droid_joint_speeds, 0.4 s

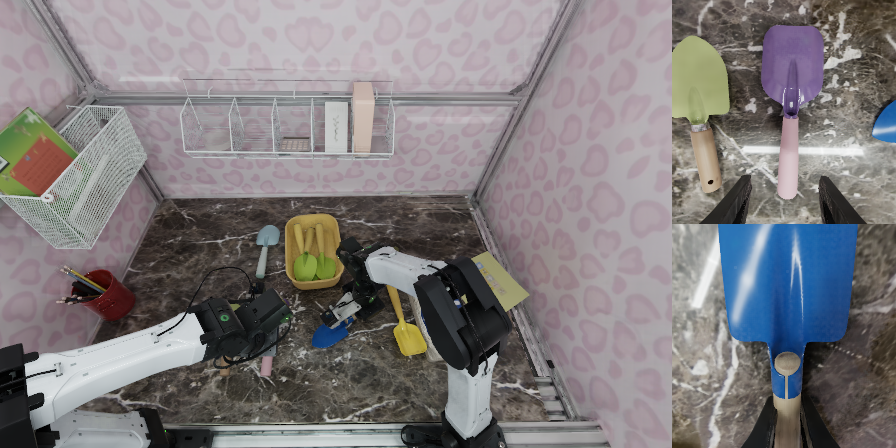R joints 29 112 72 -50 -5 -92, 292 -122 17, -6 7 -100, 85 52 -1, 18. L joints -53 82 53 -50 -15 -51, 199 112 92, 30 0 -95, 0 -100 0, 48. Camera -45 -59 803, 64 -1 -77, -1 -100 0

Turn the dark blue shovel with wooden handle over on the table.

[-0.01, -0.11, 0.00, -0.11, 0.00, -0.01, 1.00, 0.00, 0.00, 0.00, 0.00, 0.00, 0.00, 0.49]
